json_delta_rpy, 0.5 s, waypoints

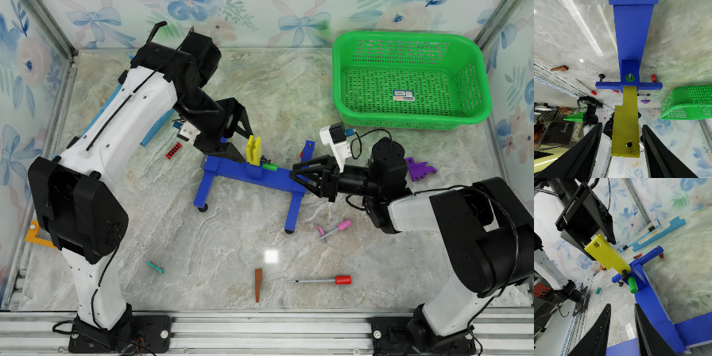R 317 -56 128, 23 96 -14, 74 -26 -62, 31. L 346 56 187, -17 -57 -80, 96 -29 0, 54. Camera -2 0 844, 39 1 -92, 0 -100 -1

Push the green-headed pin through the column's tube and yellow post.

{"right": {"position": {"x": 11.9, "y": 16.0, "z": -14.0}, "rotation": {"roll": -7.5, "pitch": -14.1, "yaw": 4.6}, "grip": 0.33}, "left": {"position": {"x": 3.2, "y": -3.1, "z": 5.8}, "rotation": {"roll": -1.0, "pitch": -0.3, "yaw": 1.0}, "grip": 0.57}}
